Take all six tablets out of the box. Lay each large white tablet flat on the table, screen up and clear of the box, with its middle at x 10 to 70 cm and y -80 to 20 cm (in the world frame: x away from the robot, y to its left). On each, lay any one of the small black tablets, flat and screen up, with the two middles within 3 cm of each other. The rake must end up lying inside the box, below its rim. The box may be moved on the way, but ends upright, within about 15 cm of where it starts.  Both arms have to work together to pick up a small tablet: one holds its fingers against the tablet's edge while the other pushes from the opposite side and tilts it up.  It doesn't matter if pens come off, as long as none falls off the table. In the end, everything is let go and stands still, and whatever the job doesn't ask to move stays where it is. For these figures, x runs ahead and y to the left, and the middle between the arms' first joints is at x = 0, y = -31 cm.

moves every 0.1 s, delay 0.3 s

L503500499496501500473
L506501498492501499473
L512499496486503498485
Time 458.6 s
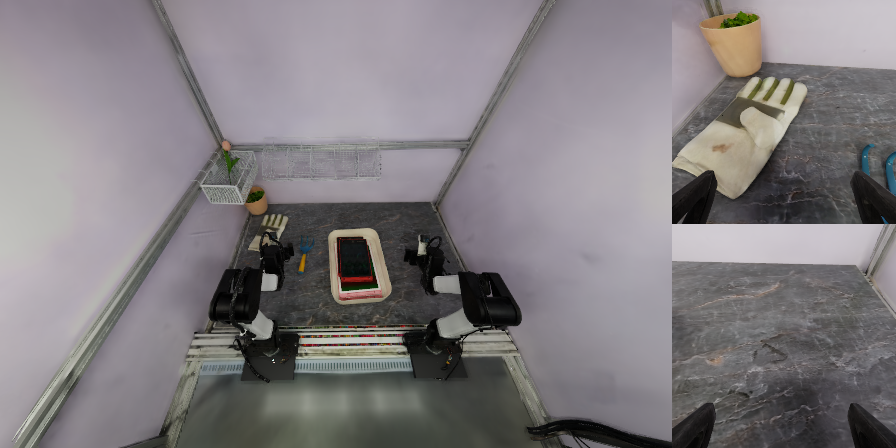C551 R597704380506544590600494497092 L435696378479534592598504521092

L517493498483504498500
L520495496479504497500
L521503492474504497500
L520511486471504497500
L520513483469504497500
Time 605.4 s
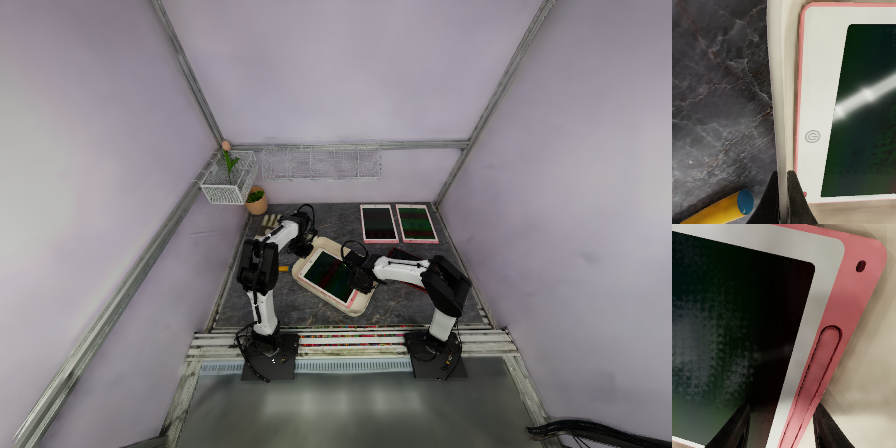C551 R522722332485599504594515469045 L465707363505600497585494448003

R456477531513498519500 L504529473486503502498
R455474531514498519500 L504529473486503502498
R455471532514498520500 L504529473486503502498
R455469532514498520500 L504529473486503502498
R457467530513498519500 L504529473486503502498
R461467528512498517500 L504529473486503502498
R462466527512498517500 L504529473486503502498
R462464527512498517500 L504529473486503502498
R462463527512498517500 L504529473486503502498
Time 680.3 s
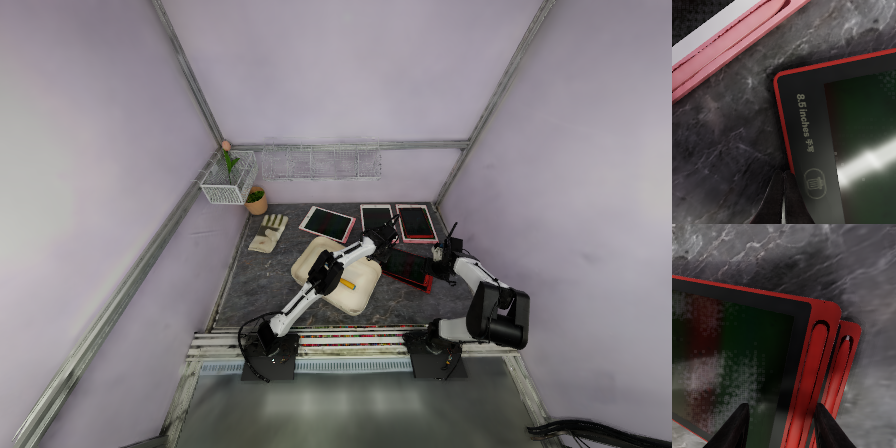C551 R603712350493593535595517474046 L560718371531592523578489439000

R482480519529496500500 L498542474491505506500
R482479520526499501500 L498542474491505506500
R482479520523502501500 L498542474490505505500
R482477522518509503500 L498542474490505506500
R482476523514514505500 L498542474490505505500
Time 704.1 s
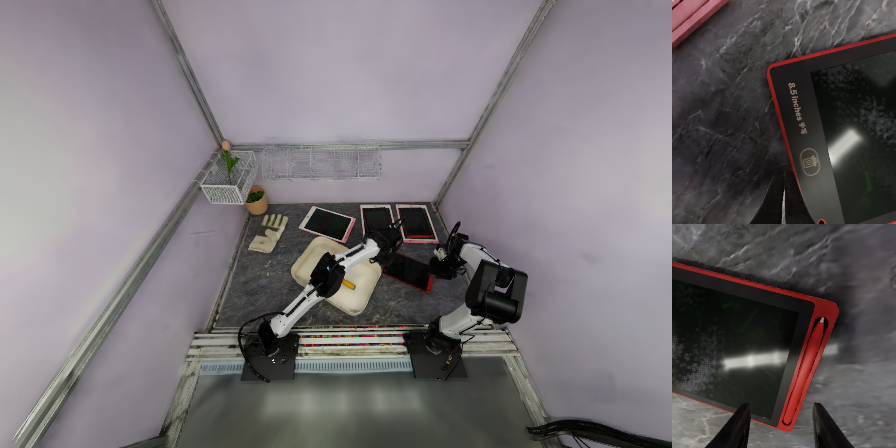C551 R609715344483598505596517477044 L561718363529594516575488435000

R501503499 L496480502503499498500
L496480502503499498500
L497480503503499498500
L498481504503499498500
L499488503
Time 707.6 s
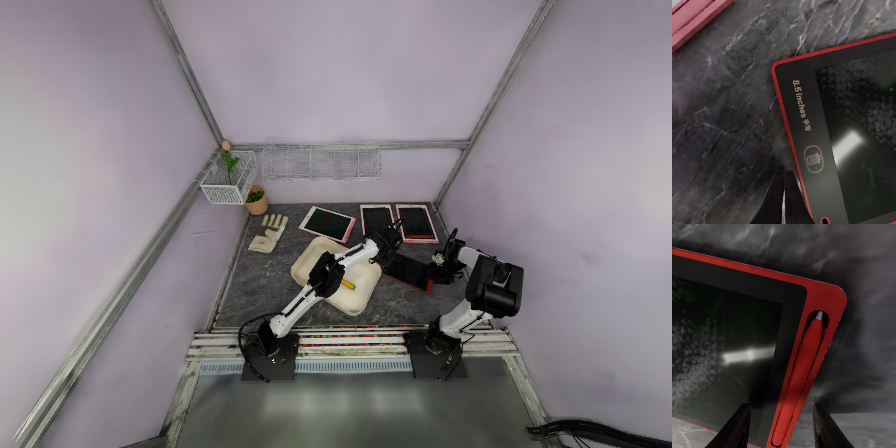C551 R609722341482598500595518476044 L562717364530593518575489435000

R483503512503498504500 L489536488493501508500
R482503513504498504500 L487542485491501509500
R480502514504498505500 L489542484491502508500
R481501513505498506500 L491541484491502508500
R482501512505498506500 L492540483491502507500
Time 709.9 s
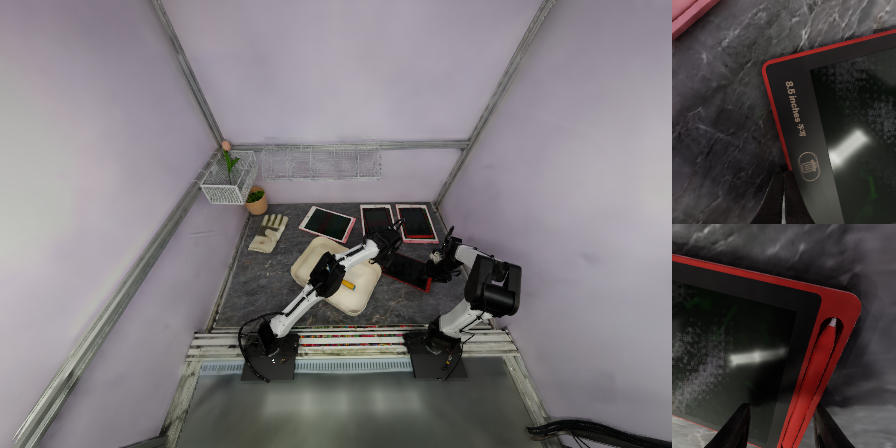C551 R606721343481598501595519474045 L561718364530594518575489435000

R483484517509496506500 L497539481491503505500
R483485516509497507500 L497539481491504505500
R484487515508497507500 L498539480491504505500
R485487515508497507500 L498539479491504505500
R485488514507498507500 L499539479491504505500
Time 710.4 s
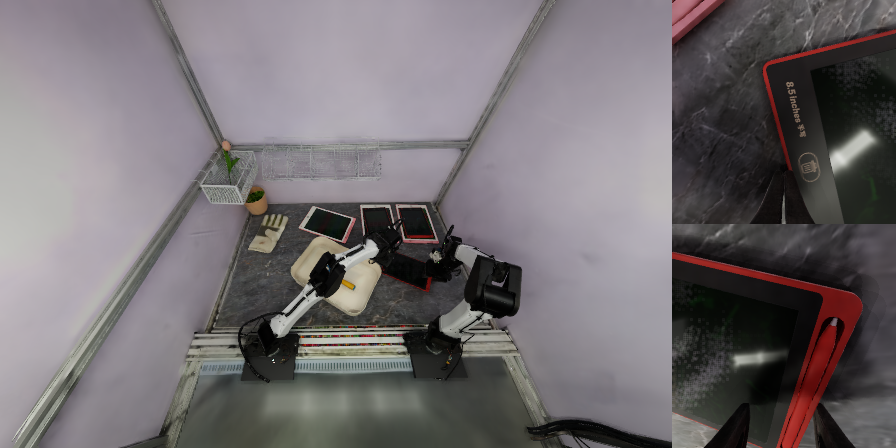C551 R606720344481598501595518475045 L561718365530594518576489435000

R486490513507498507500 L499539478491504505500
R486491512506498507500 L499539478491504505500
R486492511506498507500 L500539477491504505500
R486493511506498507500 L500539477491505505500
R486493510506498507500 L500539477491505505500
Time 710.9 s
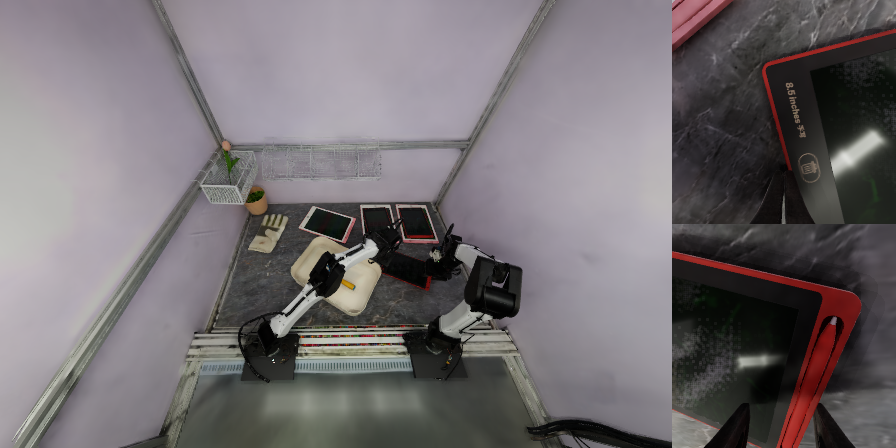C551 R605719345482598503595519476045 L561718365529594519576489436000

R486493510506498507500 L500539477491505505500
R484490517512499505500 L500539477490505505500
R482487523518499504500 L500539477490504505500
R482485520523500503500 L501539476490505505500
R483486515525500502500 L503539474490505504500
R485488511525500503500 L505539472490506504500
R485489511525499503500 L505538472490506503500
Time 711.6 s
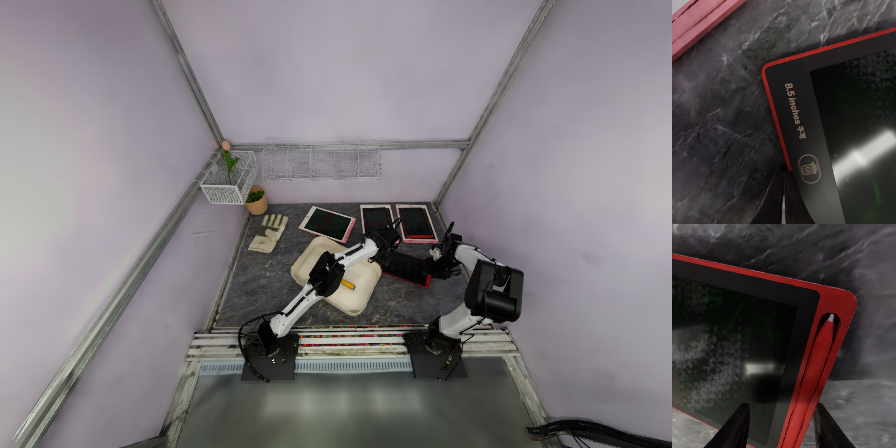C551 R604715348485598515596518479045 L559718367528594520577490437000

R485490511524499503500 L505538472490506503500
R485490511524499503500 L505538472490506503500
R485489511525499503500 L505538472490506504500
R485488511525498503500 L505538472490506503500
R485488510525498503500 L505538473490506503500
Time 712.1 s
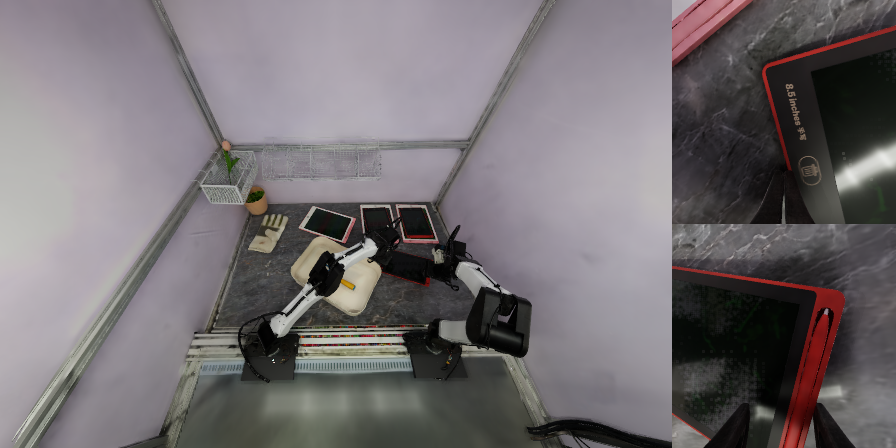C551 R604712348491592538597517481045 L559718367528594520577490437000

R485488510524498503500 L505538472490506503500
R485489511521501503500 L505538472490506503500
R486489511517505503500 L505538472490506504500
R486488514512511504500 L505538472490506503500
R486487515508516506500 L505538472490506503500
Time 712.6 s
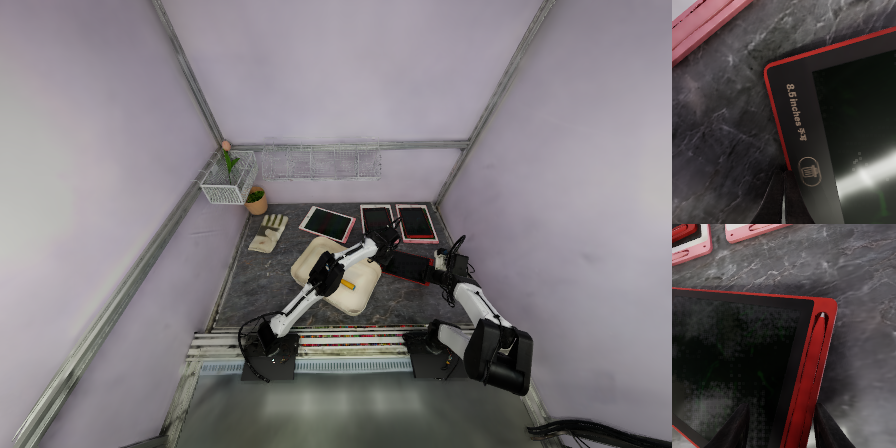C551 R603709348497580560597517481045 L559718367528594520577490437000

R485487516506519507500 L505538472490506503500
R484487516505520509500 L506538471489506503500
R482482515501514514500 L506538471489506503500
R481480514496508518500 L507538470489506503500
R480477513492502522500 L508538469489507503500
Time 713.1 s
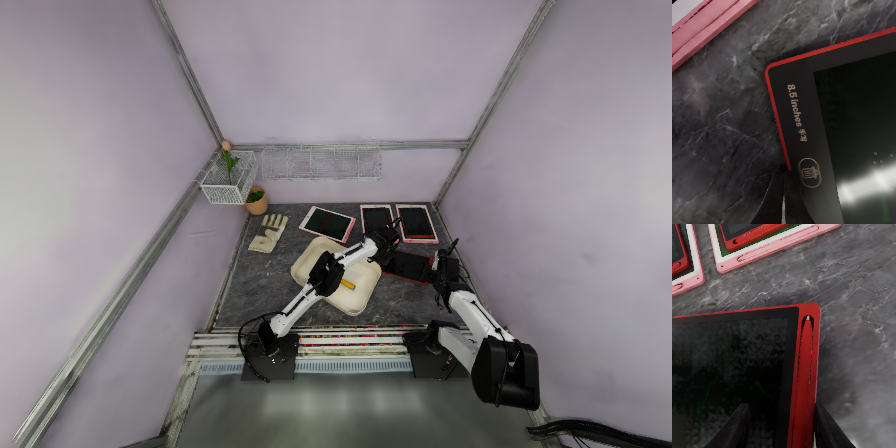C551 R602707350516577562590514460045 L559719368527594521577492437000

R478477512490498524500 L508538469489507503500
R479480510491495527500 L508538469489507502500
R481484507493493528500 L508538469489507502500
R482490505494491527500 L508538469489507502500
R483492505495489526500 L508538468489507502500
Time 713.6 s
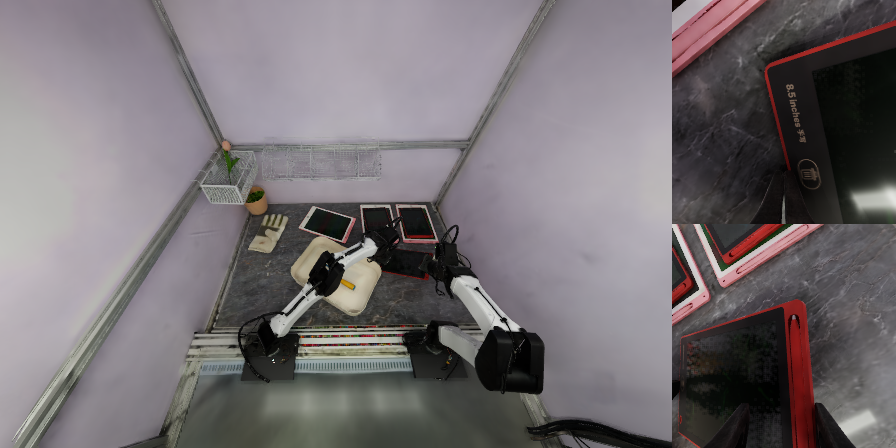C551 R599697353504586551584525452045 L559719368527594521578492437000

R485496506499488525500 L508538469489507502500
R486497507502488524500 L508538468489507502500
R487498508505489523500 L507538469489507503500
R493496509507491521500 L506538469489506503500
R498495510510495520500 L504538469489506504500
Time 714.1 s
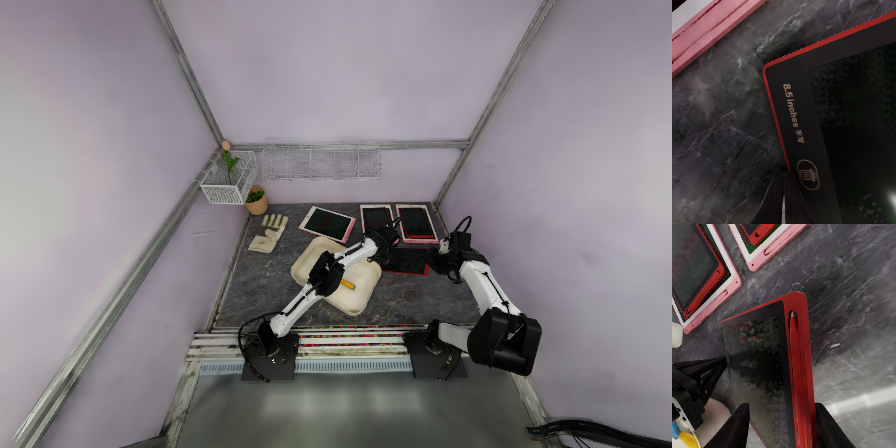C551 R594695354475585546578546458045 L559718368527594521577491437000

R500495511513498520500 L504538470489506504500
R500497509513500519500 L503539470489506504500
R500503506511501519500 L502538470489506504500
R502505504507501513500 L502538471489506505500
R505504504505502507500 L501539471489506505500
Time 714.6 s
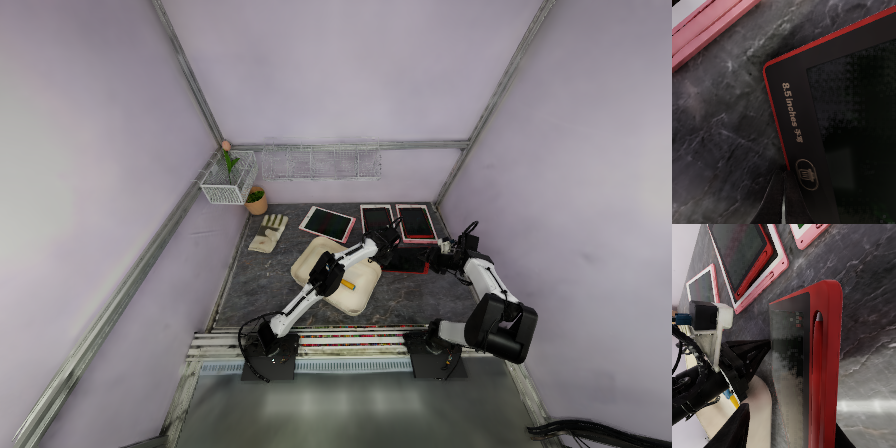C551 R589691356447567552562573470045 L560718367529594520577490437000

R507503504503502502500 L501538471489505505500
R508505503501503500500 L500538471489505505500
R509507502500503500500 L500538472489505505500
R509508502499504499500 L500538472489505505500
R508508501499503499500 L500538472489505505500
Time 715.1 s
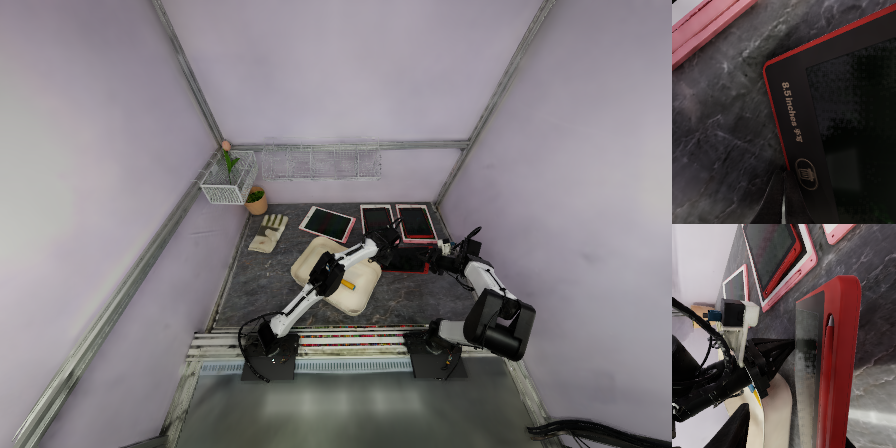C551 R587690357440558554555580475045 L561718367529593520576490436000

R505506501 L499538472489505505500
R504504501 L499538472489505506500
R503503500 L499538472489505506500
R502503500 L499538472489505506500
R501502499 L498538472489505506500
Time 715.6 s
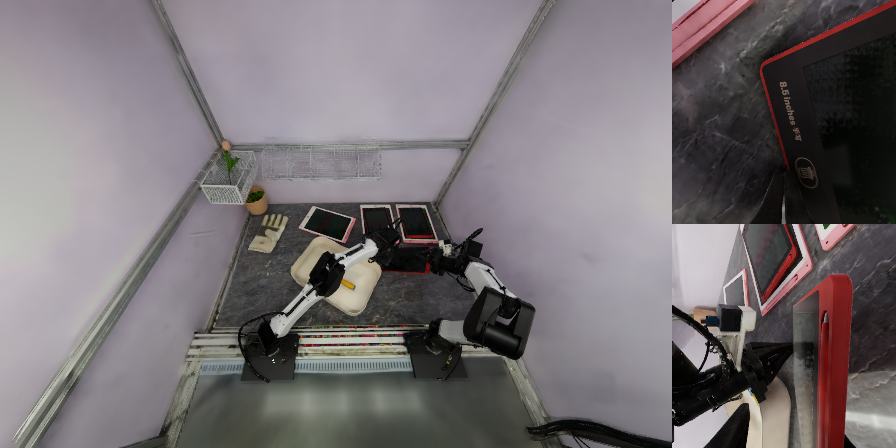C551 R589691358441558556554580474045 L561718367530593520576490436000

R501502499 L498539473489505506500
L498539473489505506500
L498538473489505506500
L498538473489505506500
R502504498499500500460 L494528482492503506500
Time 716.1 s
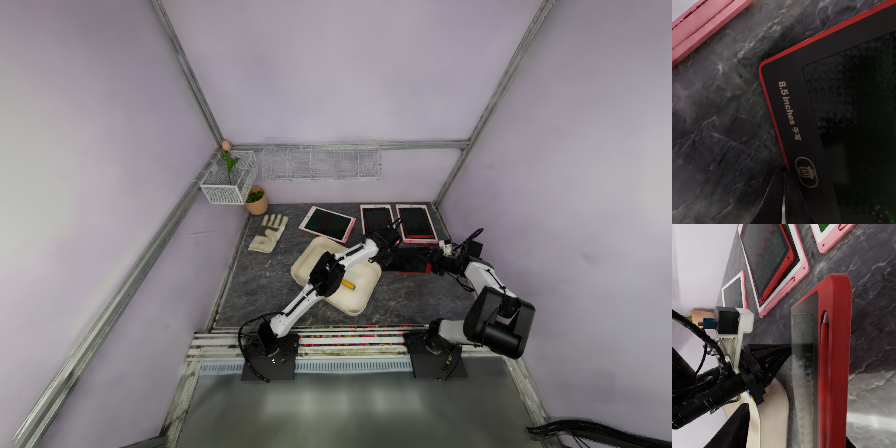C551 R590692358442559556555579473045 L561718367530593520576489436000

R504507497500500500460 L491517492496501505500
R505509497500500500477 L495503494497501503500
R502507497501499502495 L499489495498501501500
R500505498 L499489495
R500505498 L500475497501501498500
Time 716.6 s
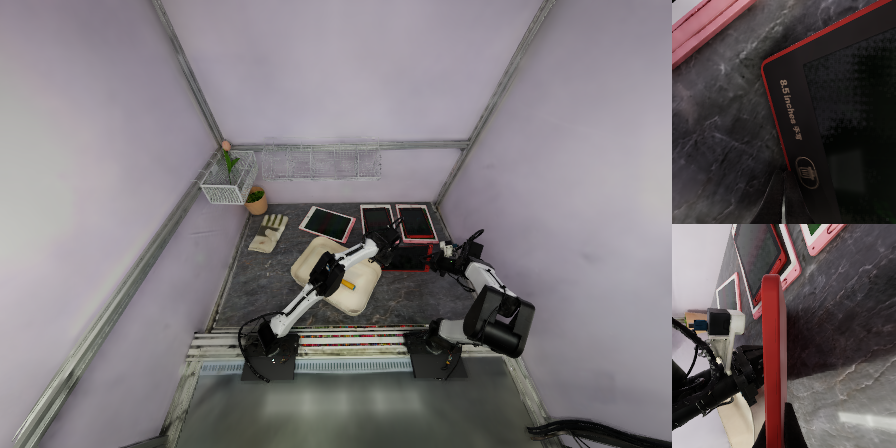C551 R592694357443560556556578472005 L561718367530593520576490436000

R500505497 L500464499503501496500
R500504497 L498464500503501496500
R499500497501499504496 L494449500505500494500
R497495497502498508496 L489438500506499493500
R496490496504497511496 L484430500507499492500
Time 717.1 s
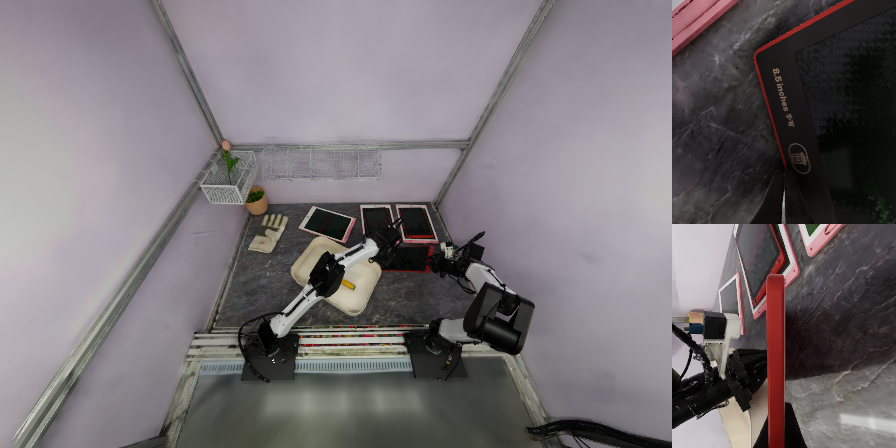C551 R592695357442558557554580474005 L560716365529594518576489436000

R494489497505497510496 L491439506507499491500
R494483499507497512496 L487448507507498492500
R495479499508497514496 L481459506506497494500
R498476500508498516496 L472464504505497496500
R498474500509498517496 L471458506506496494500
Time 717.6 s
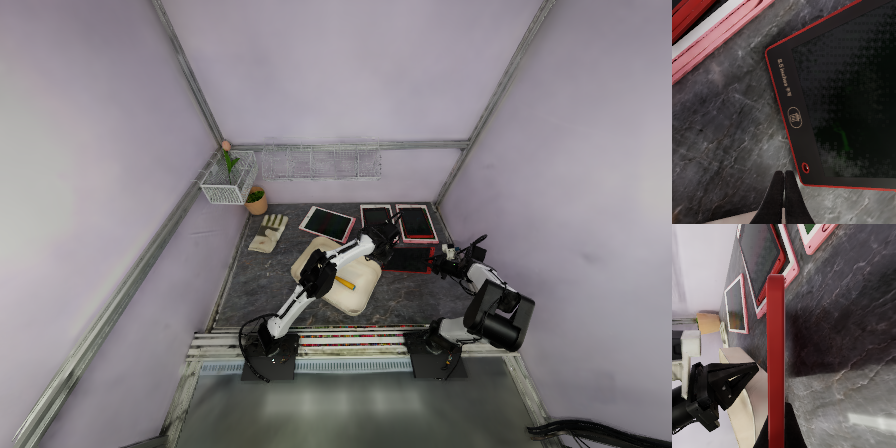C551 R593694356438553558548584475005 L556701361533592521575487435000

R495467507509499513496 L468453508507496493500
R493459514510499510496 L464453507508495492500
R492454519510500507496 L461456506508495493500
R494456517510499504496 L472464507507497494500
R486460521511499503496 L476468508507497494500
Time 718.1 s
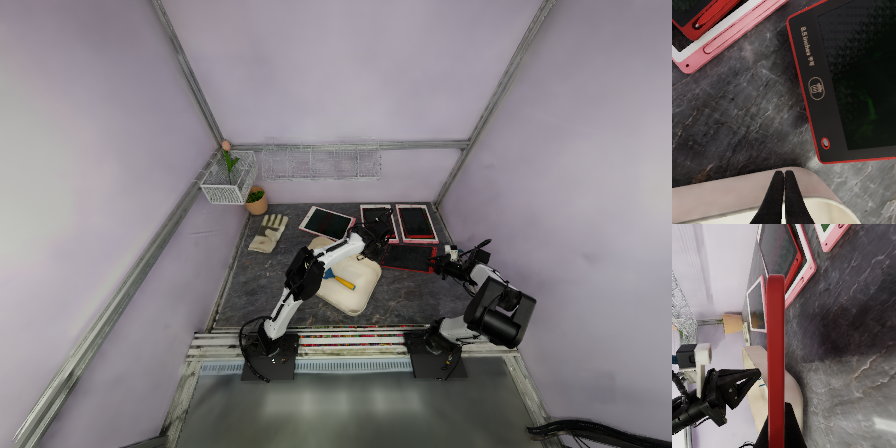C551 R593690357434543561535590475005 L542694359533592523578487439000

R479466525510499502496 L475472507506497495500
R472469528510499501496 L468474503505497496500
R472473529509501500496 L465470504506497496500
R471477531507502500496 L462469504506496495500
R469479532507502501496 L460470503506496495500
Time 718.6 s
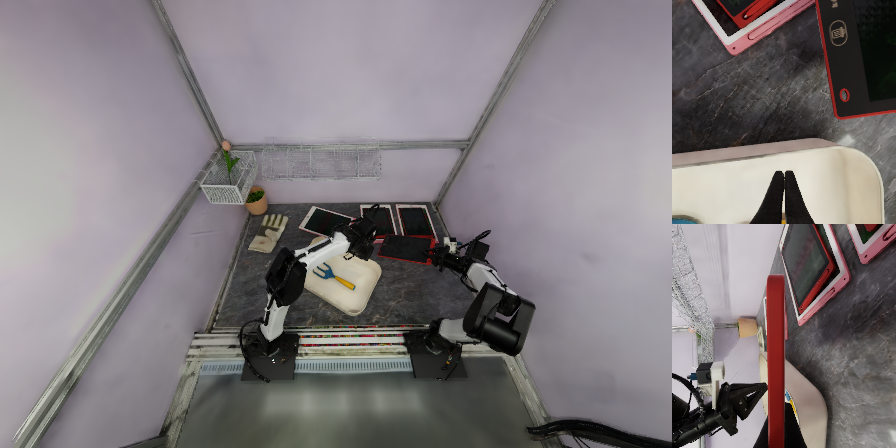C551 R587682364432538563533592481005 L531691358533591525581487443000

R466481532506502501496 L458473502506496495500
R476485526505502501496 L469476503506497496500
R476487526505502501496 L469478503506498496500
R474485529505502501496 L466479502505498497500
R466483533507501501496 L458481500505497497500
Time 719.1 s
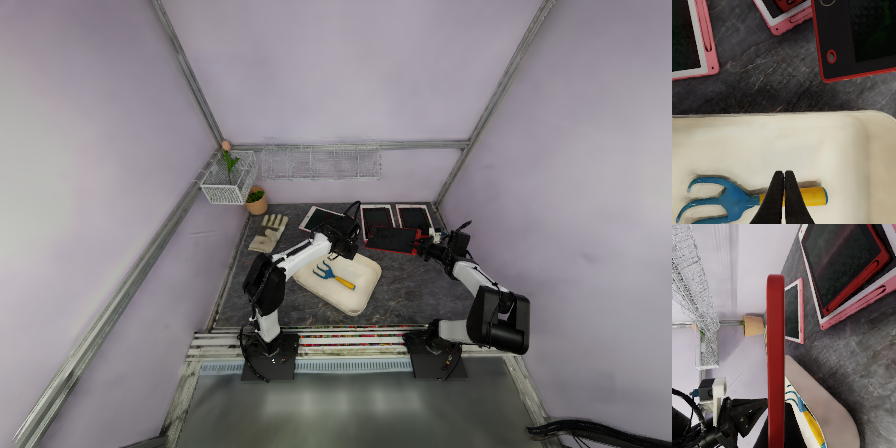C551 R573679372430536562533593483005 L515686357533590529584486448000

R473479529508501501496 L466480502505497497500
R475475532510502501496 L478481501505499497500
R473473534510502501496 L487484501504500498500
R465473537510501501496 L488488500503501498500
R472474530510500501496 L490488500503500498500
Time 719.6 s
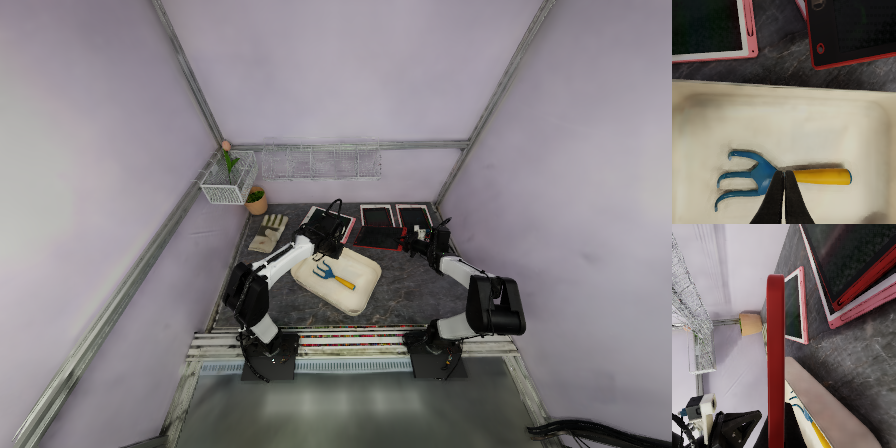C551 R562683378430539560532592478005 L503683358532589533587486452000

R473475530509501502496 L488487501504500498500
R472475533509501502496 L487485500504499498500
R464475537509500502496 L486485500504499498500
R469475529510500502496 L488485501504499498500
R470475529510501502496 L488486501504500499500
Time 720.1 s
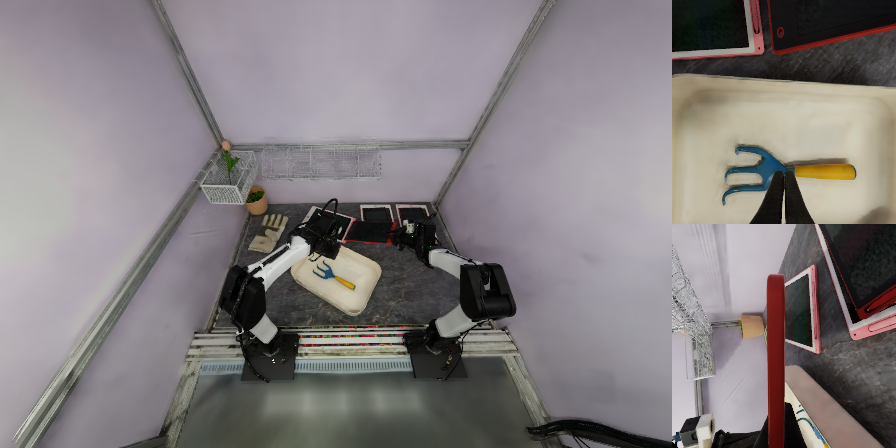C551 R549683388429539559533592478005 L500683357533589532587485452000

R469475531510501503496 L487488500503500499500
R462475536510500503496 L485488500503499499500
R469474529509500503496 L487488499503499499500
R469475528509500503496 L487488499503500499500
R468475530509501503496 L486488498503500499500
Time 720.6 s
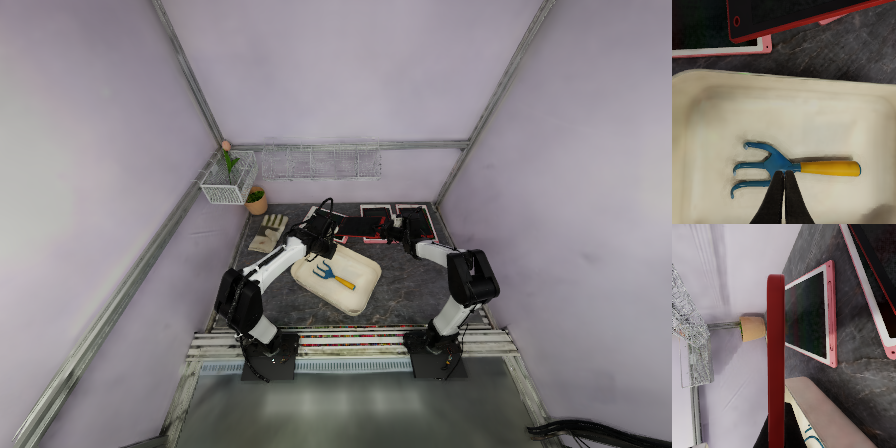C551 R538684396428539558533592479005 L497682357533589533587485453000

R462477534508500503496 L484488498503499499500
R468479526508500503496 L487488498503499499500
R468481525507500503496 L487488498503500499500
R467482527506501503496 L487489498
R461481533506500503496 L484490498502499499500
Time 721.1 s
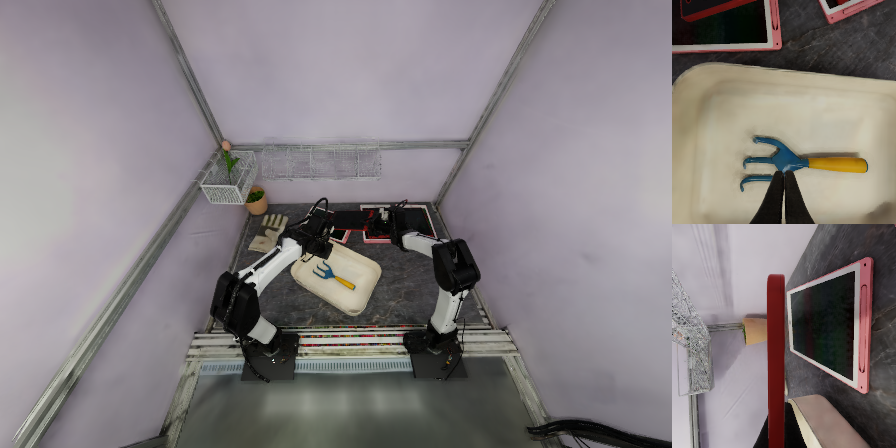C551 R525684406427537557533593481005 L493682356532588534588485454000

R468482525506500503496 L487489498
R468483523506500503496 L488489498
R467485524507500503496 L487489497
R460484531508500504496 L485490497503500499500
R467484523507500504496 L487490497
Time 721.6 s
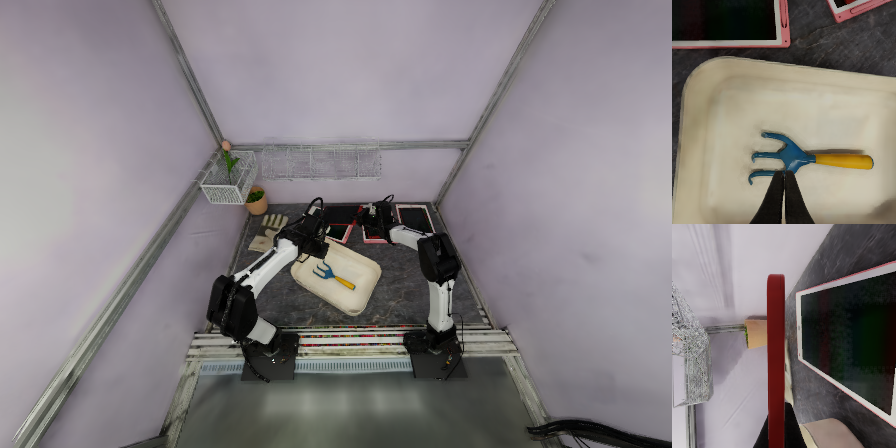C551 R514685415426537557532593482005 L489681356532588534588485456000

R474496516506500502496 L487489497503500500500
R480508513505500501496 L487489498
R481516515505501501496 L485489498503499499500
R483510513506500501496 L487490498
R484505510506500500496 L489490497
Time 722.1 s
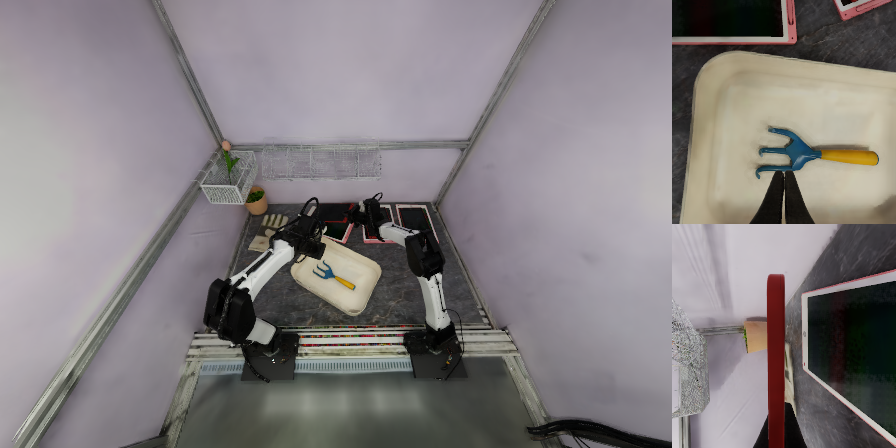C551 R505689420425536556532593483005 L486681356532588535589485456000

R484494509508500501496 L491490498
R484492509508500500496 L491490498
R486492507507499500496 L492490498
R487496506506499500496 L493490497
R489500504505499499496 L493491497502500500500
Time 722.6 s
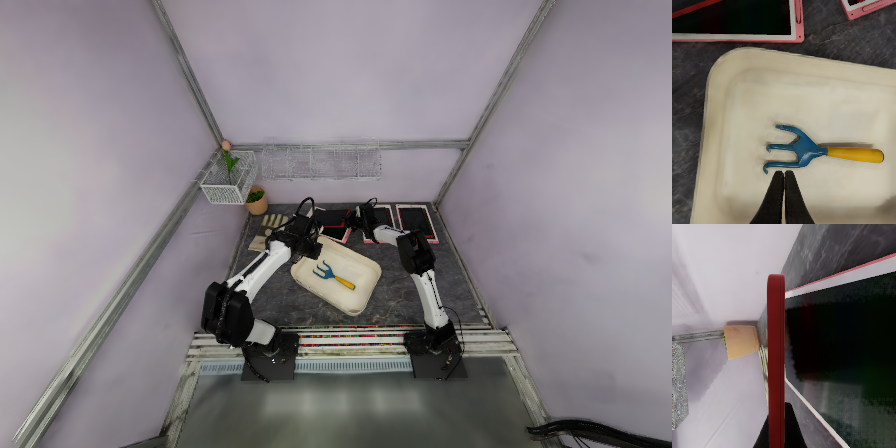C551 R502701423427540555535591480005 L483681356532588536589485457000

R489503504504499499496 L493491497
R489505503503499499496 L493491498
R489507502502499498496 L492490498
R490510501 L492490498
R490512500 L493490498
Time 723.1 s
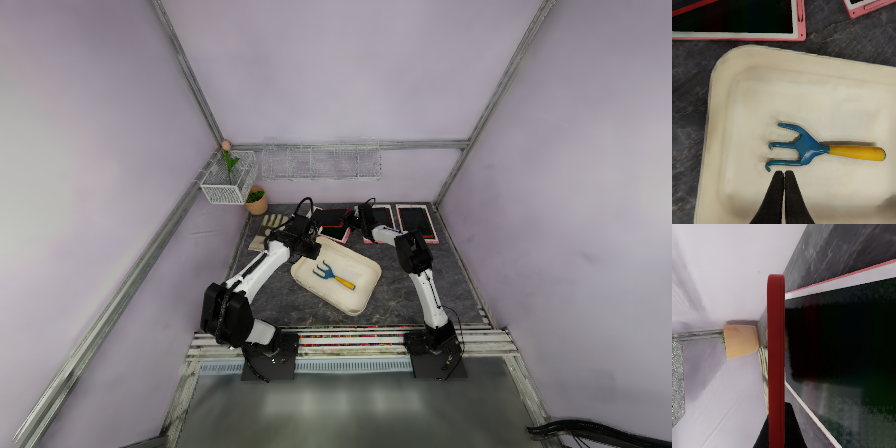C551 R501702424427539555536592482005 L482681356532588535589485457000

R490513500 L494490498
R491513499 L494491498
R492512499 L495491498
R492511498499500497496 L496492498
R492511498499500497496 L498495499
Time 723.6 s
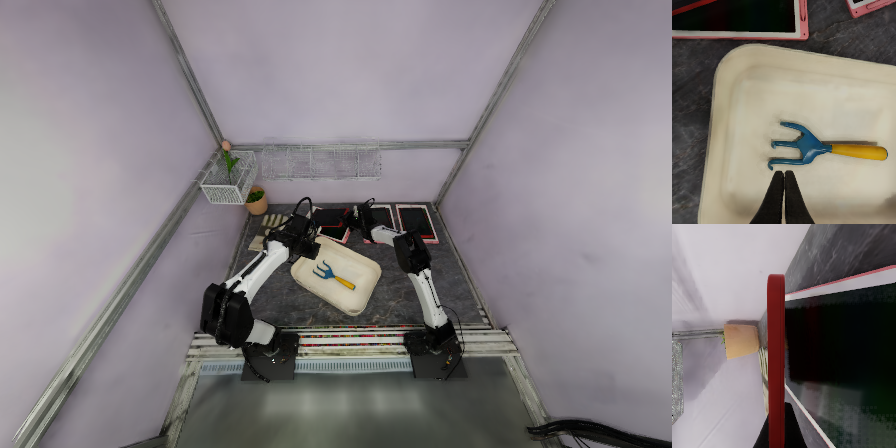C551 R500702424426538556536592484005 L481681356532588535589485457000

R492511498499500497496
R493511498498500497496
R494511498498500497496
R497511497498500498496
R499511497497500498496
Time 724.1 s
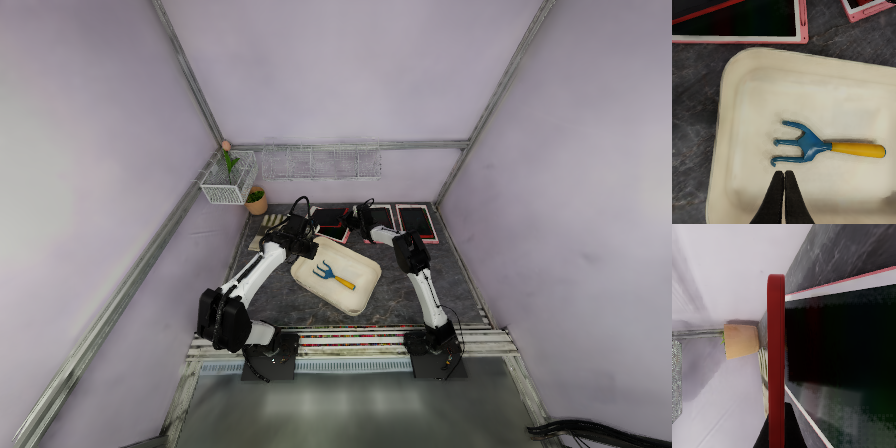C551 R499702425427538556536592486005 L480679355532587537589486457000

R501510497497500499496
R501510497497500499496
R501510497497500499496
R501510497497500499496
R501510497497500499496
R501509497497500499496
R501508498
R501507498
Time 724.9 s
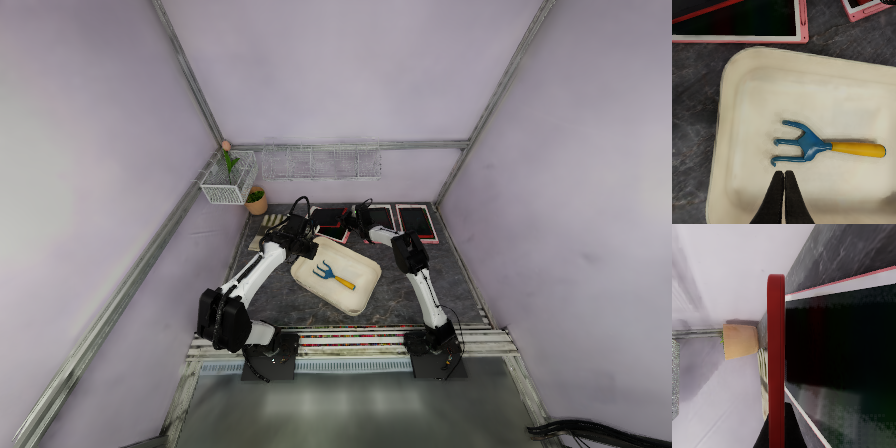C551 R498702425427538557537592486005 L480679355532587537589486457000

R501507498
R501507498
R501507498
R501507498
R501506498
R501506498
R501506498
R501506498
R499505499496500494540 L500500500500499500540
R498504499494500490540 L500500500500499500540
R501504501496500485526 L500500501500499500535
R500500500500500500500 L500500500500500500512
R500500500500500500500 L500500500500500500506
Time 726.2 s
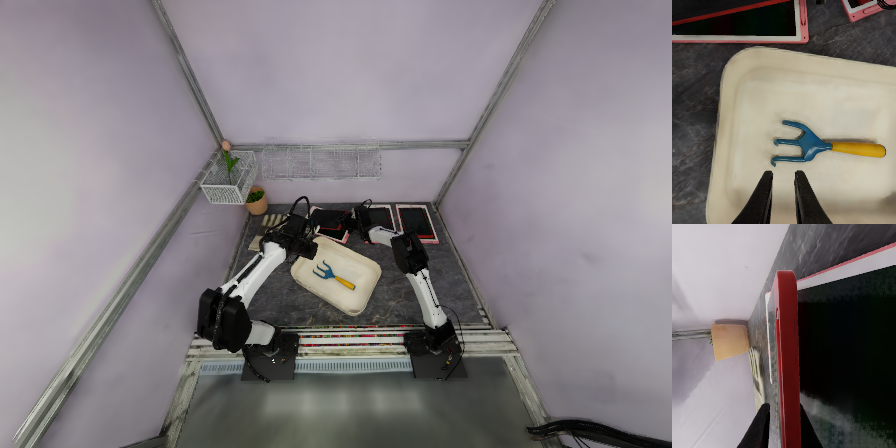C551 R499715421430551550543586473042 L480679355532587537589486457040

R501500500
hold
R503497499500500495500
R504495499501499490500
R507494498501499483500
R511493497502498477500
R515496496501499479500
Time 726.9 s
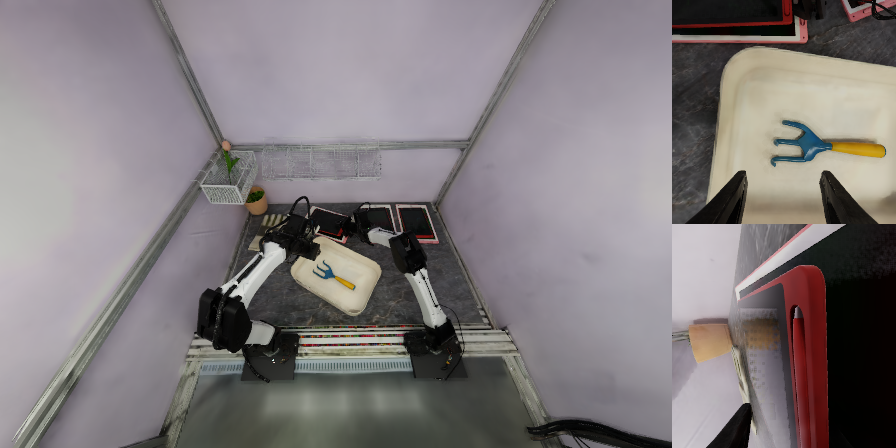C551 R499715421430551550544586473043 L480679355532587537589486457049

R518498495500499482500
R520499497499500486500
R520500499499501488500
R522503499498502486500
R525506498497502483500
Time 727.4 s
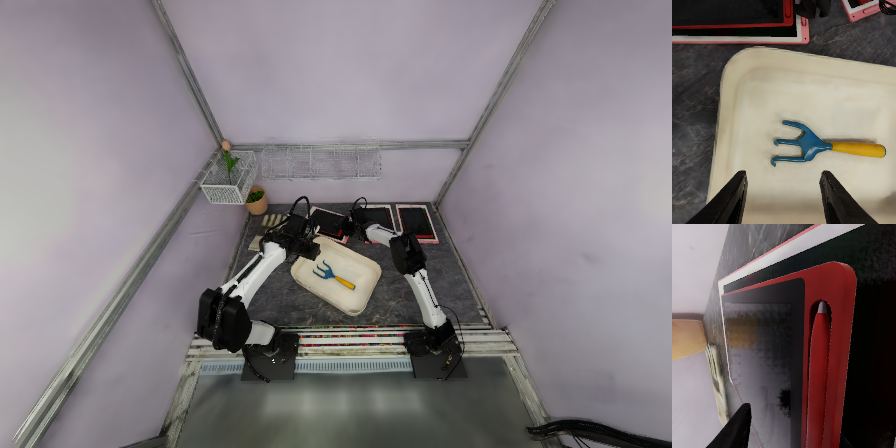C551 R500716418439564547560576475043 L480679355532587537589486457049

R527505498496503481500
R528505498495503480500
R532504497495503481500
R534503497497503482500
R532491498498502484500
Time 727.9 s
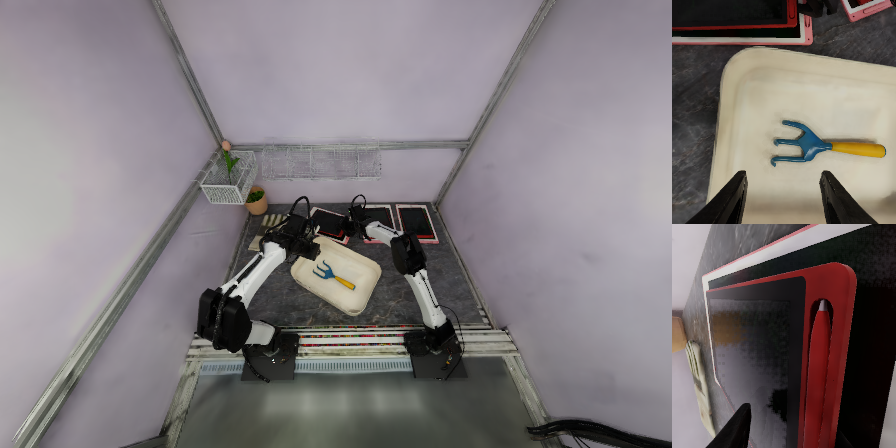C551 R504717416448574543570565472044 L480679355532587537589486457049

R532480497497503484500
R531465498497503485500
R526449502500502487500
R530434502506502496500
R534422503513503504500
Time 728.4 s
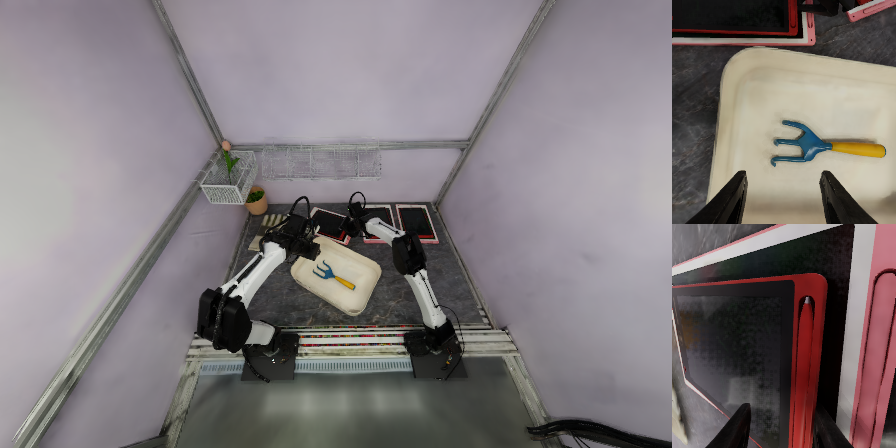C551 R510718411461585535580550466044 L480679355532587537589486457049

R527425510517503508500
R512417528523502511500
R494417542527500512500
R490428540525499511500
R489432539525499511500
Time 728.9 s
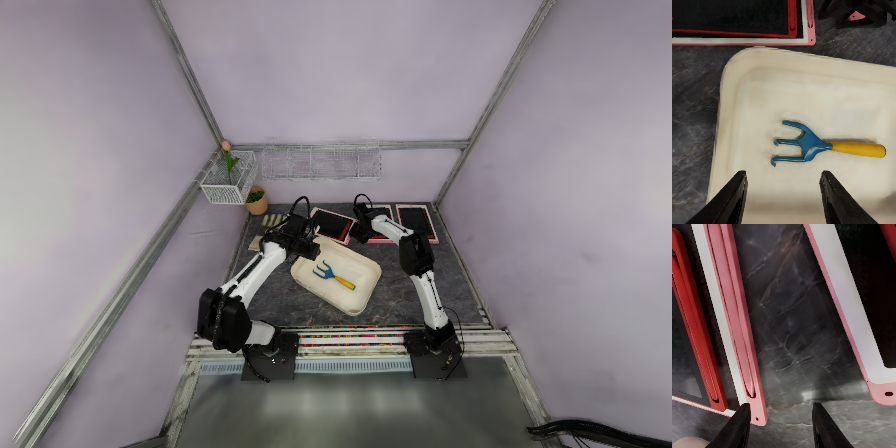C551 R525717399473594521584533457044 L480679355532587537589486457049

R489432539524500511500
R488434536524500511500
R501437525521501511500
R517449510516502511500
R530469496510503509500
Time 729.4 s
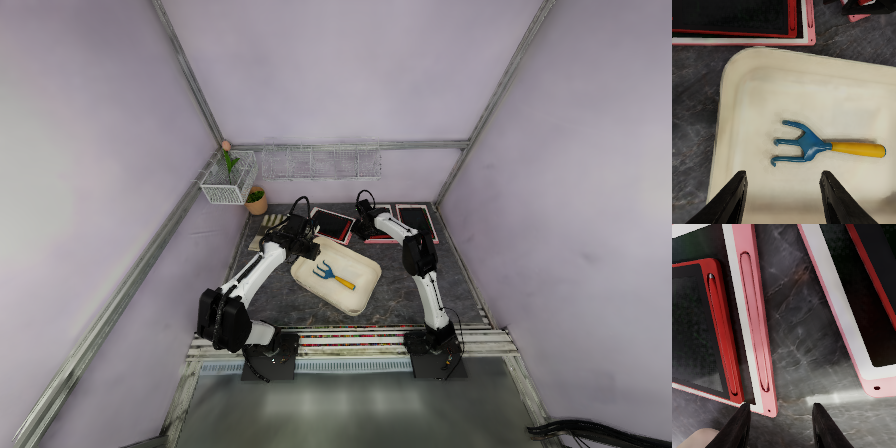C551 R524710402470592527583539460044 L480679355532587537589486457049

R536490489504503508500
R534500487502502507500
R531501486502502507500
R530498485503501508500
R530495486504501508500
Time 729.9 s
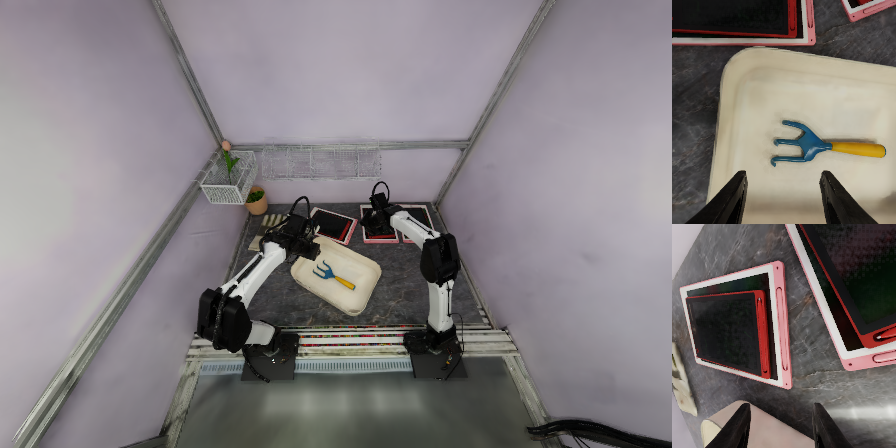C551 R536697399464586536577550460044 L480679355532587537589486457049

R531495486504501508500
R531497486504501507500
R531499484503501507500
R531500483502501507500
R532499483502501507500
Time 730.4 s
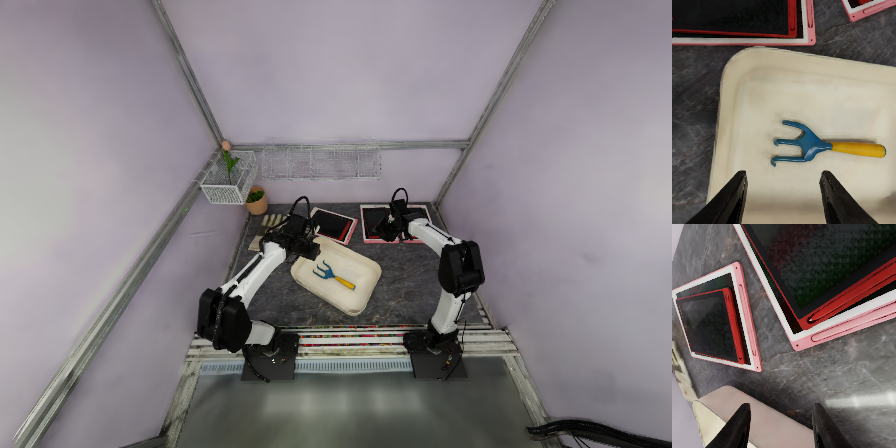C551 R551696390459584536572554456044 L480679355532587537589486457049

R532499483502500507500
R529500483501500506500
R519502486501499505500
R514502487500498504500
R511502488500498504500
